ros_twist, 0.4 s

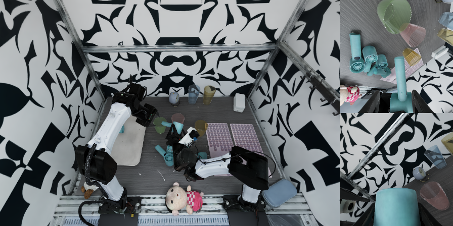R 299 23 239, 99 4 9, 9 -75 -65, 53. L 342 132 247, 18 -52 -83, 75 -47 46, 44. Camera -119 66 887, 62 -1 -78, -1 -100 0

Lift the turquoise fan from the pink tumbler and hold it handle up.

right_twist: {linear: {x: -0.001, y: 0.001, z: -0.002}, angular: {x: 0.00, y: 0.01, z: -0.02}}
right_gripper: {position: 0.040}
left_twist: {linear: {x: -0.014, y: -0.047, z: 0.016}, angular: {x: -0.11, y: 0.01, z: 0.11}}
left_gripper: {position: 0.044}
